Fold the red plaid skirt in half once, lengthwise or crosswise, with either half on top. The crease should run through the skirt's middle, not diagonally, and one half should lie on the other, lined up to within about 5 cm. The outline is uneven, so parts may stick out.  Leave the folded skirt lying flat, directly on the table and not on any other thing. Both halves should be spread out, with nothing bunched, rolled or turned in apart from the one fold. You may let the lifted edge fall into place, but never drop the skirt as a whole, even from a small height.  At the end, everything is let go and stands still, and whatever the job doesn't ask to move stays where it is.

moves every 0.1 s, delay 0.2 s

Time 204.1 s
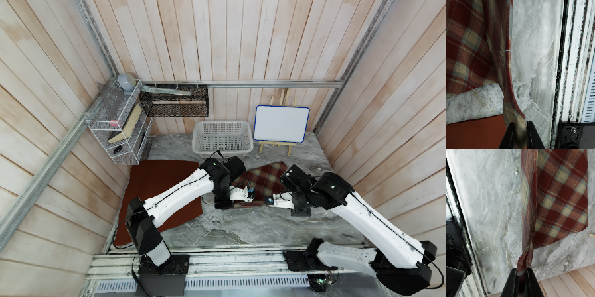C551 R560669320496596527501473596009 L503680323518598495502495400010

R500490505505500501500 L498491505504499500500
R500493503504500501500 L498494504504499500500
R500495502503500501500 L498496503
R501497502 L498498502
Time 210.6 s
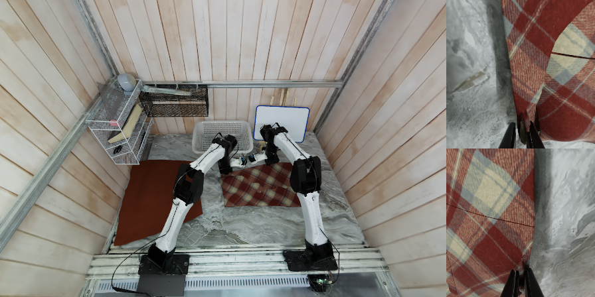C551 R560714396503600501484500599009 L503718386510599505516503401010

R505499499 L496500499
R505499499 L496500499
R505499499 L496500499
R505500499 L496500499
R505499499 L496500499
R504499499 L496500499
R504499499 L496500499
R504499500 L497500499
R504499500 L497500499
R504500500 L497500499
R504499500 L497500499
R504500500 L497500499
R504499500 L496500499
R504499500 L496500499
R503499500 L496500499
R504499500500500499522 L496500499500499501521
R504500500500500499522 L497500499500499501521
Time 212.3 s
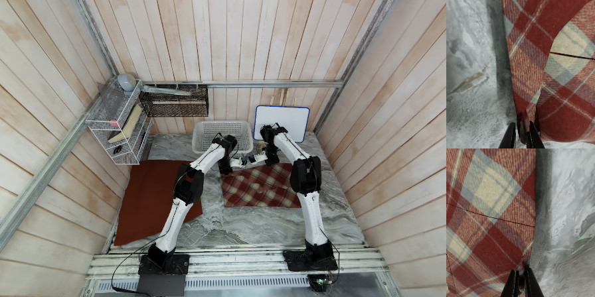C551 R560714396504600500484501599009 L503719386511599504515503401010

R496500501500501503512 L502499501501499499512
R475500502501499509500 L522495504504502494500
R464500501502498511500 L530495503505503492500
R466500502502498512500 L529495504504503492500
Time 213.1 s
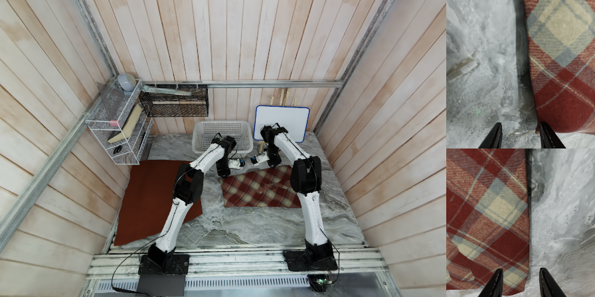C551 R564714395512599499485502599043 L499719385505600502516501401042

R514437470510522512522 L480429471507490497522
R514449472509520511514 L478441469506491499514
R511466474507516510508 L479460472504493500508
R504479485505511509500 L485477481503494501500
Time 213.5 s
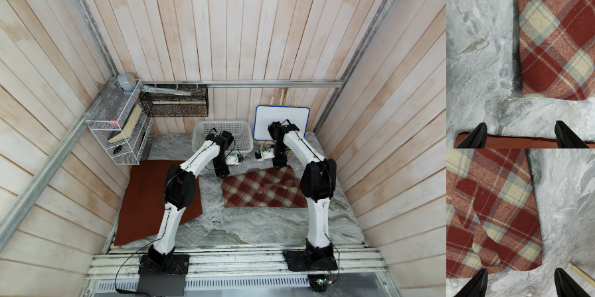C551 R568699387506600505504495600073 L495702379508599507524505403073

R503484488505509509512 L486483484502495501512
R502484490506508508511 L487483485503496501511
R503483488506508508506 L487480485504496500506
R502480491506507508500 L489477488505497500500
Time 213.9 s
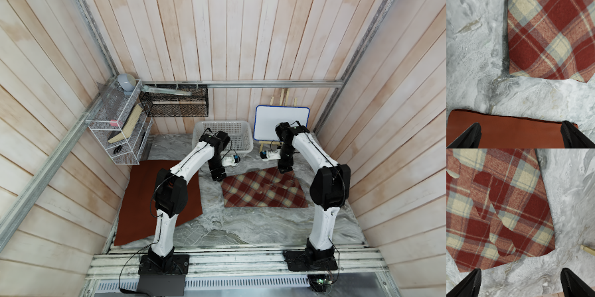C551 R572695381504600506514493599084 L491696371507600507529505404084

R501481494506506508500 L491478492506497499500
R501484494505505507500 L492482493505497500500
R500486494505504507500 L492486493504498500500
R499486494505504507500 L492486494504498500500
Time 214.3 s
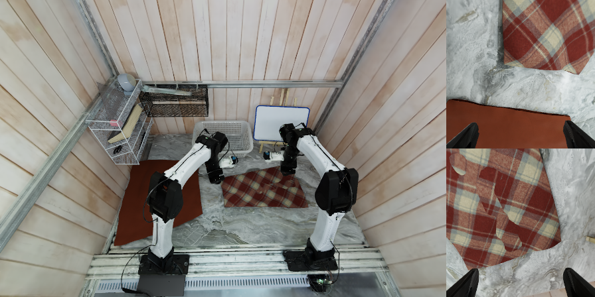C551 R574692377503600508519492598087 L488693367506599508530506405087

R499485495505504507500 L492486493504498500500
R499485496505504507500 L493485494504498500500
R498487498505503507500 L494486496504498500500
R497488499505503507500 L495488498504498500500
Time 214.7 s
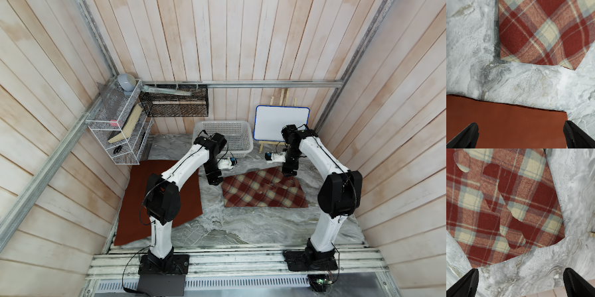C551 R575691375503600508521491597087 L487692365506599508531506405087

R496489500504502507500 L495489498504498500500
R496489500504502507500 L496490499504498500500
R496489500504502506500 L496489499504499500500
R496489500504502506500 L497488500504499499500
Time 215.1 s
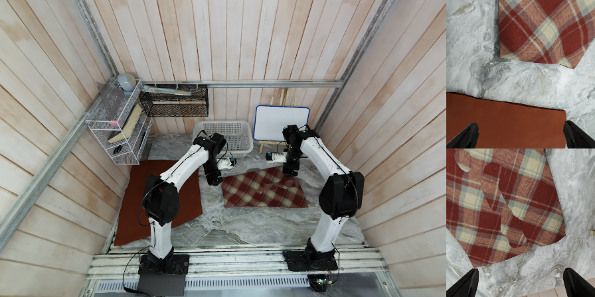C551 R576691374503600509522491597087 L486691364506599508532506405087

R496490501504502505500 L497490500504499499500
R497493501503501504500 L498494501
R498498501
L500502502
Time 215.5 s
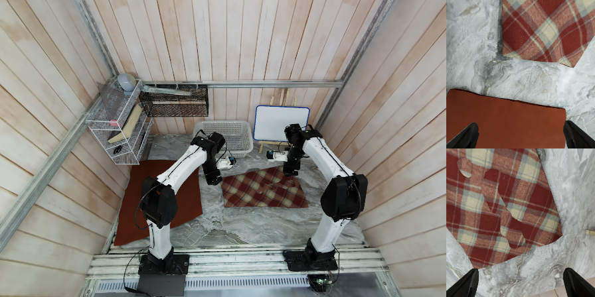C551 R575688374499599512524488596087 L486688364507599512532509406087

L500503501
L500503501
L500503500
hold
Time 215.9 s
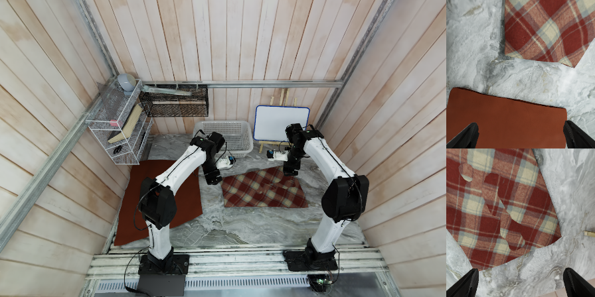C551 R574688375497599513525488596087 L486688364507599513533510406087

hold
hold
hold
hold
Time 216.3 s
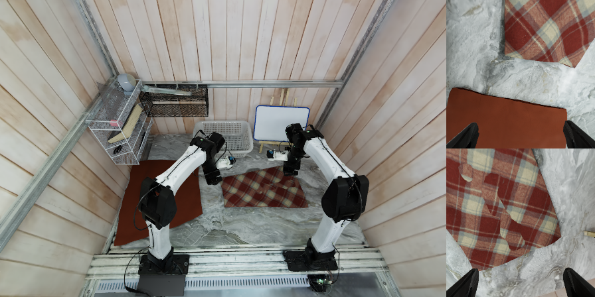C551 R574688375497599513525488596087 L486688364507599513533510406087

hold
hold
hold
hold
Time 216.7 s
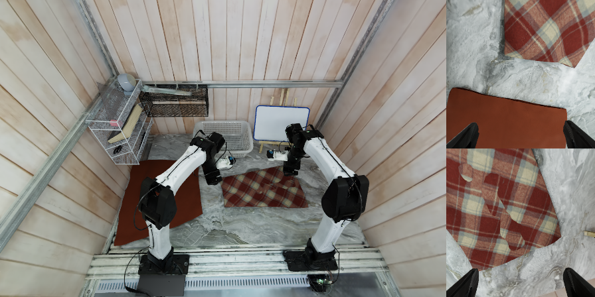C551 R574688375497599513525488596087 L486688364507599513533510406087

hold
hold
hold
hold
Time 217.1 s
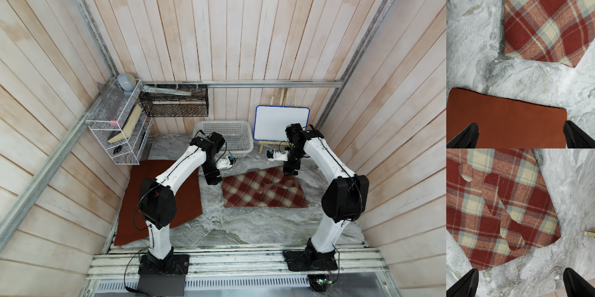C551 R574688375497599513525488596087 L486688364507599513533510406087

done
